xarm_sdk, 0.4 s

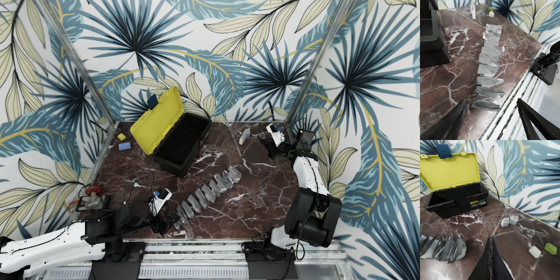R 401 -301 235, 69 62 -38, 67 -74 0, 0. L 117 88 162, 43 -65 -62, -71 -67 21, 83. Camera -118 -58 894, 62 -1 -78, -1 -100 0
right.set_servo_cartesian([400.8, -300.9, 234.9, -179.8, -67.7, 41.7])
right.set_gripper_position(0)
left.set_servo_cartesian([117.0, 87.6, 162.1, 161.3, -48.8, -32.0])
left.set_gripper_position(760)

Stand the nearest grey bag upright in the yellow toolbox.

right.set_servo_cartesian([400.8, -300.9, 235.0, -179.6, -67.7, 41.5])
left.set_servo_cartesian([88.5, 117.3, 143.4, 175.2, -46.1, -45.2])
left.set_gripper_position(768)
